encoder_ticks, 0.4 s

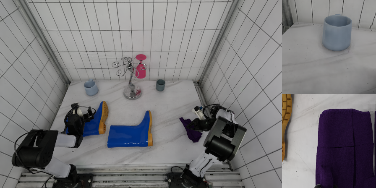R joints -34 100 64 -67 -41 -44, 274 -357 88, 23 64 -74, 16 -77 -62, 8. L joints -4 90 18 58 -14 -5, 386 323 116, 95 19 -23, 20 -98 4, 93. Camera -122 -60 882, 64 0 -77, -1 -100 0
1660,3188,2778,1290,1579,1552,8,2007,3070,2256,2706,1887,1986,93

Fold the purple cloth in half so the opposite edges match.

1832,2957,2692,1401,1770,1771,0,2007,3070,2256,2706,1887,1986,93
